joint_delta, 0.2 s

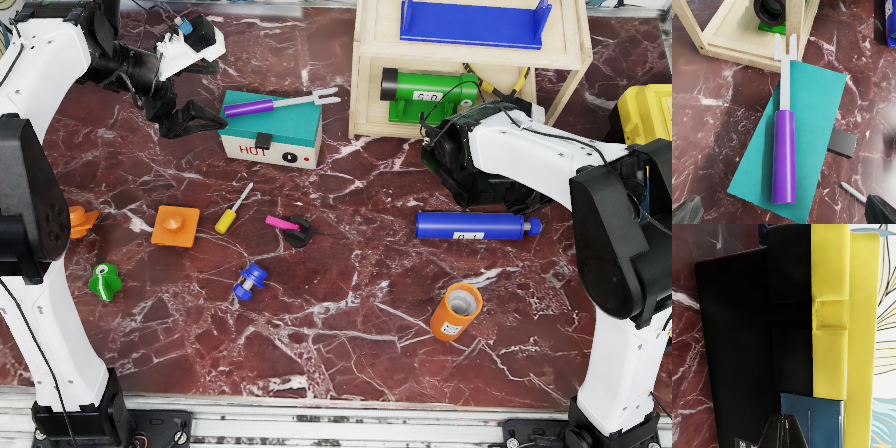R joints 27 116 77 -80 69 39, 336 -309 128, 25 -92 -31, -5 -33 94, 0. L joints 3 118 98 -56 49 73, 445 197 143, 17 -75 -64, -97 -22 1, 93. Camera -49 19 822, 41 0 -91, 2 -100 1

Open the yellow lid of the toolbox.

R498506507460519504500
